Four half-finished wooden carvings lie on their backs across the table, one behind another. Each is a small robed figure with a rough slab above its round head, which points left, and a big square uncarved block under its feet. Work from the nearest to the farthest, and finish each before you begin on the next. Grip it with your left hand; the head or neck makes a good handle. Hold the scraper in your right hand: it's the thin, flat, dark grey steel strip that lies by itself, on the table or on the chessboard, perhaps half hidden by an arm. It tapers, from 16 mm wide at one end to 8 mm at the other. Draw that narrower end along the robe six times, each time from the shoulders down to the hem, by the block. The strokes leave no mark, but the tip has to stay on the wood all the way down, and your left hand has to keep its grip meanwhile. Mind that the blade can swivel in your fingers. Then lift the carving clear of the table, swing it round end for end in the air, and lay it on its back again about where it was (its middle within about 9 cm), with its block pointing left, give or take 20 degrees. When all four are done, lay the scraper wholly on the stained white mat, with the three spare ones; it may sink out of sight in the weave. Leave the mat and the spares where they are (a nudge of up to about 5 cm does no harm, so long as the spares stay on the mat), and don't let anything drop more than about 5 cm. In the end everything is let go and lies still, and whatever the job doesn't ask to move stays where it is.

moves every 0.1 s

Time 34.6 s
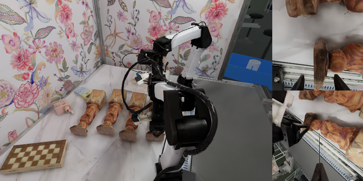C536 R524623407498580440494560580002 L519644370502600498513501599052

R491498489499497502500 L499509502
R492495491499497503500 L499507501
R493494492499497503500 L499505501
R495493493498498503500 L499504501
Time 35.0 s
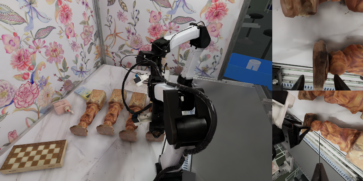C536 R523624406499580440494560580002 L519645370502600499513501599052

R496493494498498503500 L499503501
R496494494498498503500 L499503500
R496494494499498503500 L499503500
R496494495499498503500
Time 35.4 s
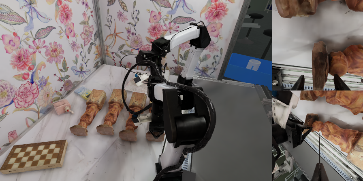C536 R523623405499579439493560579002 L519646370502600498514502599052

R497496496
R498499499
hold
hold
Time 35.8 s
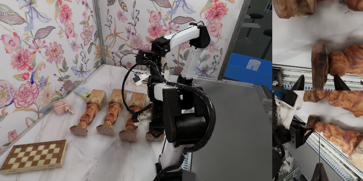C536 R522622404498579439491561579002 L519646370502600498515502599052

hold
hold
hold
L500500500500500499460
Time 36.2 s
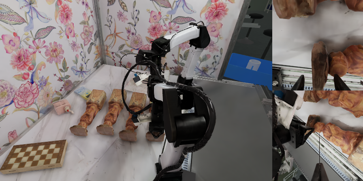C536 R522622404498579439491561579002 L519646371502600498515502599042

L500500500500500500460
L501500499500500500467
L501500498499500500477
L501500498499500500477
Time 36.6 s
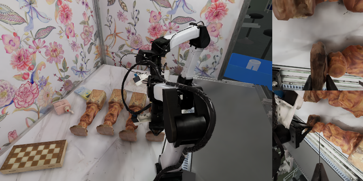C536 R522622404498579439491561579002 L519646371502600498515501599024

L501500498499500500477
R501501499 L501500498
R502501498 L501500498
R500513499501501496500
R496525500503502494500
R501527509504505491500
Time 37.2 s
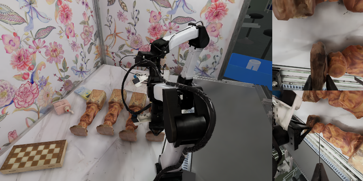C536 R522625403500580439491560579002 L519646371502600498515501599024

R509523519505507490500
R516511529504510492500
R519507539505513493500
R522506545506516494500
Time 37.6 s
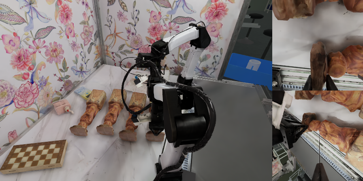C536 R524626408500578438500562578001 L519646371502600498515501599024

R522506546506517495500
R524509545506517495500
R525512543505518495500
R528512541505518497500
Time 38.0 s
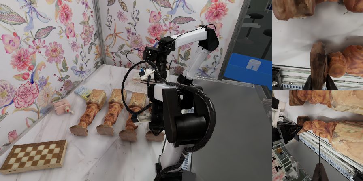C536 R528625420487578438511563577001 L519646371502600498515501599024

R531512539504519499500
R531510533504517501500
R530509527503515503500
R524495516502509508500
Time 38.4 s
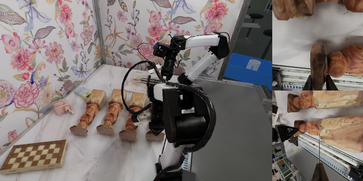C536 R536624430471576442517564575001 L519646371502600498515501599024

R518483508502504513500
R501481494502497508500
R484484485502491501500
R474488482502490497500
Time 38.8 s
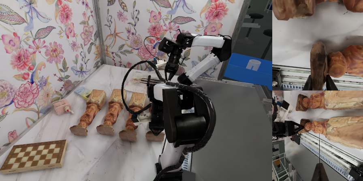C536 R537617427469574440508565576001 L519646371502600498515501599024

R469494477502490496500
R471495472501489499500
R475494471501488501500
R475495469501489502500
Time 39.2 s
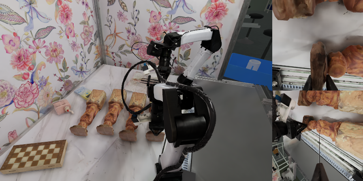C536 R529618417484577438501563578001 L519646371502600498515501599024

R476497467500489502500
R480499470500491502500
R485509472502492498500
R490515473503492495500
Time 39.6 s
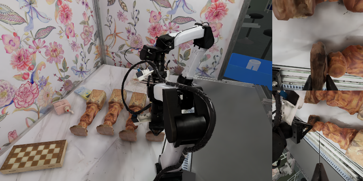C536 R524619407494578437492562578002 L519646371502600498515501599024

R490525481504495493500
R489531492505499492500
R497523508504504493500
R506515519504506494500
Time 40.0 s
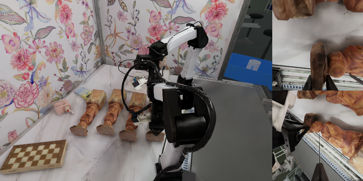C536 R522627403503579439495561579001 L519646371502600498515501599024

R514509530504509495500
R518506540505512495500
R520504544506515496500
R520505545506516497500
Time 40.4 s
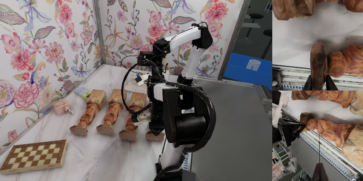C536 R525625412497578438504562578001 L519646371502600498515501599024

R522508544505516497500
R524511543505517496500
R528512541505518497500
R530511539504518499500
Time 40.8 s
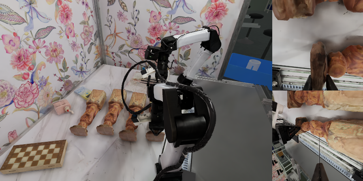C536 R530625424484578439515563576001 L519646371502600498515501599024

R531511533504516502500
R530509526503514504500
R524495515503508510500
R518483508503504513500
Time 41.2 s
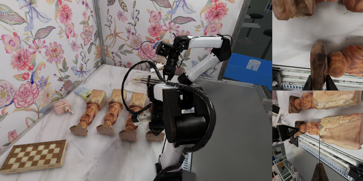C536 R537622430467574442516565574001 L519646371502600498515501599024

R500481495502497508500
R483483486502492501500
R474488482502490497500
R469494477502490497500
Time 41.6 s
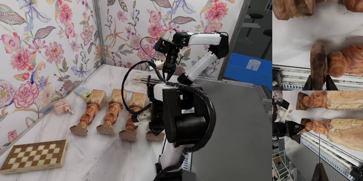C536 R534617425473575440507564576001 L519646371502600498515501599024

R471495472501488499500
R475494471501488500500
R475495469501489502500
R477497466500489502500
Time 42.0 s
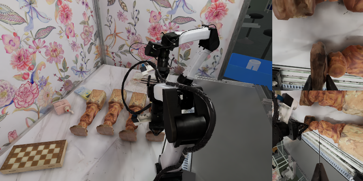C536 R527617415487577437498563578002 L519646371502600498515501599024

R481499470500490502500
R484508472502492498500
R489516473503492495500
R491525481504495493500
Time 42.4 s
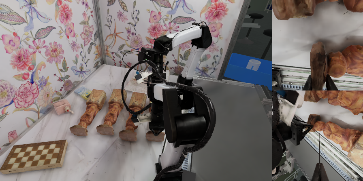C536 R523623404500579439492561579002 L519646371502600498515501599024

R490531492504499493500
R497522508504504494500
R506515519504506494500
R514510530504509494500
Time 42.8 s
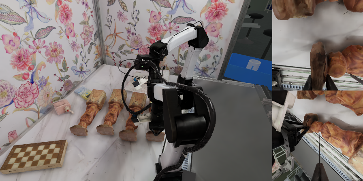C536 R523627404503579439496561579001 L519646371502600498515501599024

R518507540505512494500
R521505544505514496500
R521505545506515496500
R523508544505516497500
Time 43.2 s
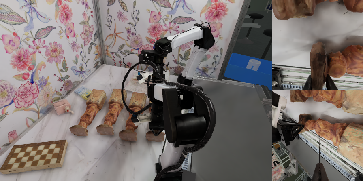C536 R526625415494578438507562578001 L519646371502600498515501599024

R524511543505517496500
R528512541505517498500
R530511539505518500500
R531510533504516502500
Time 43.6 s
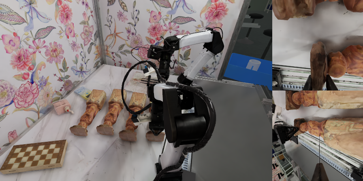C536 R532625426480578440518563576001 L519646371502600498515501599024

R530509527503514504500
R523495515502508510500
R518483507503503514500
R500481494502496508500
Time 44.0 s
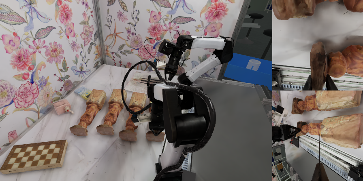C536 R538620430464573442513565575001 L519646371502600498515501599024

R483484485502491501500
R474488482502490497500
R470494477502490497500
R472494473502488499500
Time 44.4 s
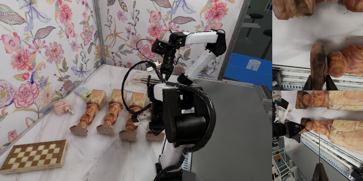C536 R532618423478576439506564577001 L519646371502600498515501599024

R475494472501488500500
R476495471501490502500
R480498472500491503500
R483499474500492503500
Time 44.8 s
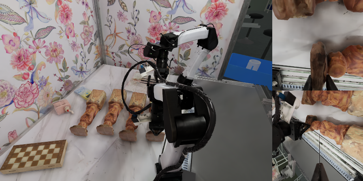C536 R527618413488577437496563577002 L519646371502600498515501599024

R484499480500494502500
R488501485501496501500
R492503488501497500500
R496505490502497499500
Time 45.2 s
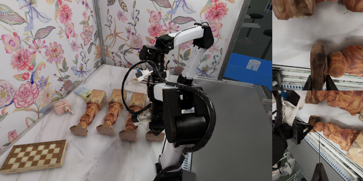C536 R524619407493577437492563578002 L519646371502600498515501599024

R496505492502498499500
R496504493502499499500
R496504494502499499500
R496505495502499499500
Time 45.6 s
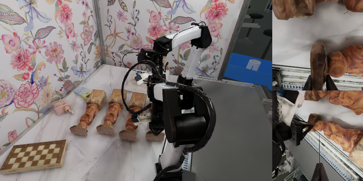C536 R524621404498578438491562578002 L519646371502600498515501599024

R496505495502499499500
R497503497
R497500499
R497498501
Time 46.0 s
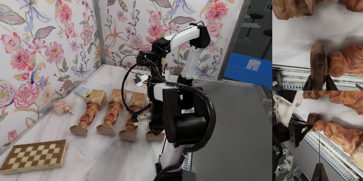C536 R524622403500579438491561578002 L519646371502600498515501599024

R497498501
R497499501
R498499501
R498500501
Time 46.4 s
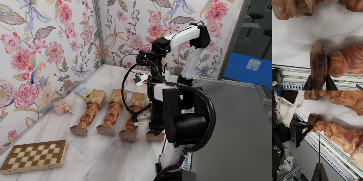C536 R523622403499579438491561579002 L519646371502600498515501599024

R498500501
hold
hold
hold
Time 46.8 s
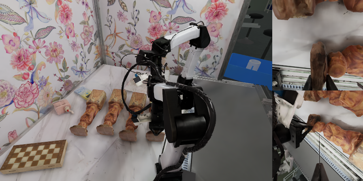C536 R523622403498579439491561579002 L519646371502600498515501599024

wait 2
R496512499501505499500
R492523498503509500500
R499525507504510497500
R508522517505510494500
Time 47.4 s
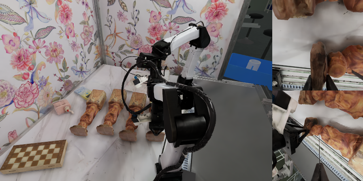C536 R521626403495580440495560580002 L519646371502600498515501599024

R513511528504511495500
R519508538504512494500
R522508544504515495500
R525508544504515495500
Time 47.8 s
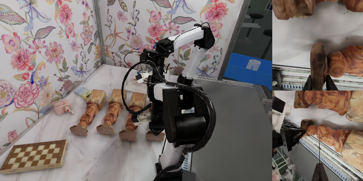C536 R523625412487579440504561579001 L519646371502600498515501599024

R528511542503515496500
R529513541503516496500
R532514539502516498500
R533513537502516500500
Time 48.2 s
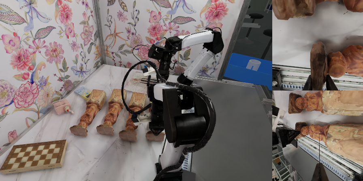C536 R529625424474578443515561578001 L519646371502600498515501599024

R534513531501515504500
R532512525500513507500
R526498514500507510500
R518483506499503512500
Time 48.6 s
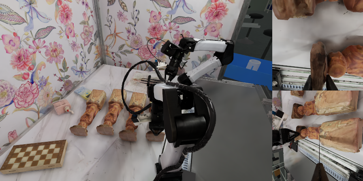C536 R538623431456572446513565575001 L519646371502600498515501599024

R498481493500496505500
R482480484500492500500
R473484478501489495500
R469491472501488495500
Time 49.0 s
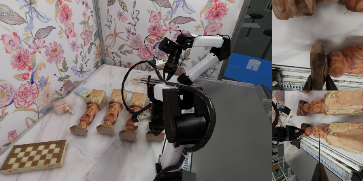C536 R534617426464573442508564576001 L519646371502600498515501599024

R471492468501487497500
R475491467500487500500
R476493466499488501500
R477497464499488501500
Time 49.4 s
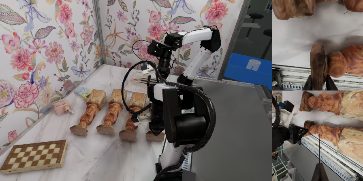C536 R526618415479577440501562579001 L519646371502600498515501599024

R482497467499490502500
R486505468500490499500
R490515470502491495500
R492525479503494492500
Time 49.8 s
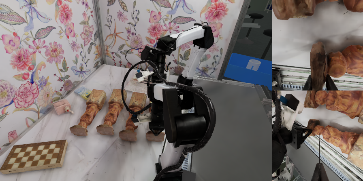C536 R522621405489579440495560580002 L519646371502600498515501599024

R492531489504498492500
R499522506503502494500
R508514517502505494500
R516511529503508494500
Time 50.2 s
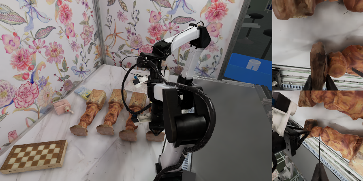C536 R521626404493580440497560580001 L519646371502600498515501599024

R522509539503511494500
R526507543504513495500
R527508543504513495500
R529511542503514495500
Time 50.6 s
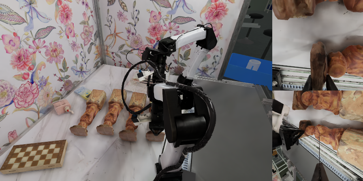C536 R524625415484579441507560579001 L519646371502600498515501599024

R530514541503515495500
R532514539502516498500
R534513537501516501500
R534513531501514504500
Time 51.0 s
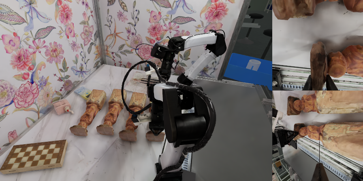C536 R531625427470577444517562576001 L519646371502600498515501599024

R533511525500512507500
R526498514500506510500
R518483506500502513500
R499482492501495506500
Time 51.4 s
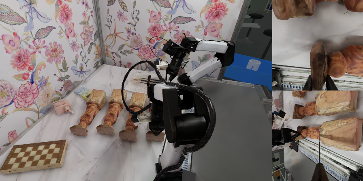C536 R538621431455571445512566575001 L519646371502600498515501599024

R483481483501491500500
R473484478501489496500
R468490473501489495500
R470492469501487498500
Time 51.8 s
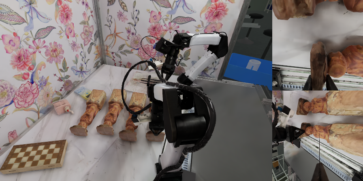C536 R532617423468575442507563577001 L519646371502600498515501599024

R475491467500487500500
R476493465499488501500
R478497463499488501500
R482496467499489502500
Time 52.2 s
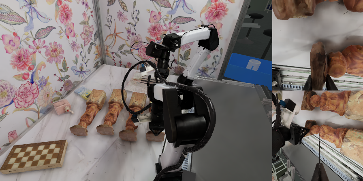C536 R524618410482577439497561579002 L519646371502600498515501599024

R486506469500490498500
R490515470502491495500
R492525479503494493500
R492530489503497493500
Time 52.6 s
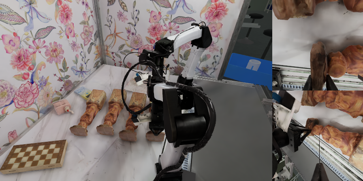C536 R522624403492580441496559581002 L519646371502600498515501599024

R499521506502502494500
R507515517502504494500
R517511529502507494500
R522508538503510494500
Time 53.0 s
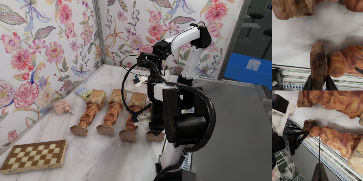C536 R521626406492579440500560580001 L519646371502600498515501599024

R526507543504512495500
R527508543504513496500
R529511542503514496500
R530513541503514496500
